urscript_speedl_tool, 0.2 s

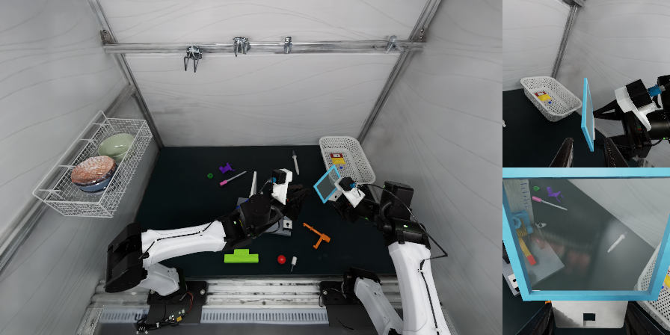R 290 606 380, -47 50 73, 72 -26 64, 60. L 150 519 347, 80 -2 61, 56 -36 -74, 28. Camera 862, -1 76 65, 100 1 0

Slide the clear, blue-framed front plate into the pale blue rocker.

speedl(in_tool([0.030, 0.005, 0.013, 0.06, 0.13, 0.00]), a=5) # right
rq_move(205) # right
speedl(in_tool([-0.001, -0.001, -0.001, 0.02, 0.02, 0.00]), a=5) # left
rq_move(179) # left
